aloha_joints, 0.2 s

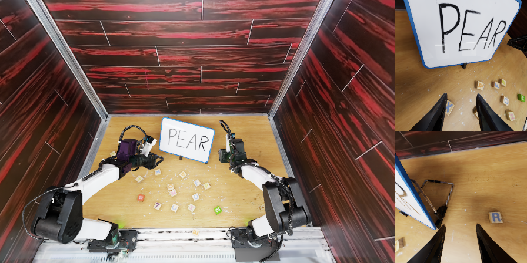R joints 12 87 42 2 -2 12, 386 -209 100, 70 20 -68, 11 -98 -17, 52. L joints -15 83 44 -6 27 0, 342 136 125, 49 -59 -64, -53 -78 33, 47. Camera -102 -57 908, 61 -1 -79, -1 -100 0
[-0.256, 1.449, 0.769, -0.101, 0.471, -0.005, 0.50, 0.211, 1.512, 0.738, 0.043, -0.038, 0.215, 0.56]

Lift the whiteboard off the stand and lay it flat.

[-0.180, 1.550, 0.783, 0.171, 0.652, 0.005, 0.51, 0.258, 1.462, 0.644, 0.339, 0.014, 0.269, 0.56]
